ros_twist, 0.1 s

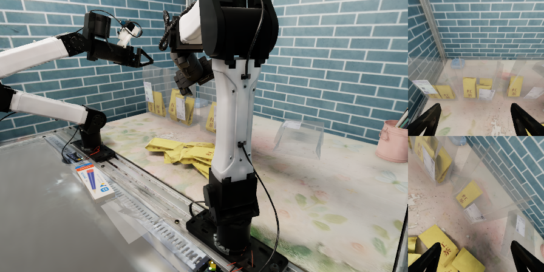R 279 39 226, 75 30 -59, 63 -62 47, 87. L 235 301 292, 96 1 -27, 1 -100 0, 88. Camera -292 -502 377, 67 63 -39, 68 -73 0

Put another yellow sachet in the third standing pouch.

right_twist: {linear: {x: -0.085, y: -0.086, z: -0.066}, angular: {x: -0.44, y: 0.41, z: 0.43}}
right_gripper: {position: 0.087}
left_twist: {linear: {x: 0.000, y: 0.000, z: 0.000}, angular: {x: 0.00, y: 0.00, z: 0.00}}
left_gripper: {position: 0.089}
